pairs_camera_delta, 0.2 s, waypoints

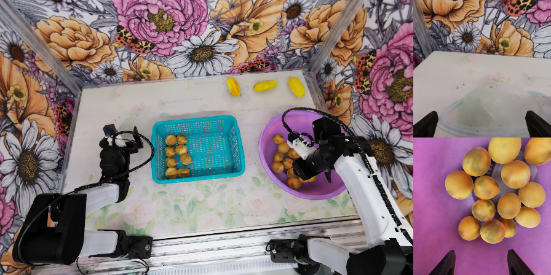R 330 105 709, 4 34 94, 88 -45 13, 56. L -319 -21 793, -20 -76 61, 98 -20 7, 93. Camera 822, -1 -42 -91

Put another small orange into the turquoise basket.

R: position x=+5 y=+1 z=+2 rotation rx=-2.2 ry=-4.1 rz=-8.0 grip=+1 | L: position x=+0 y=+0 z=+0
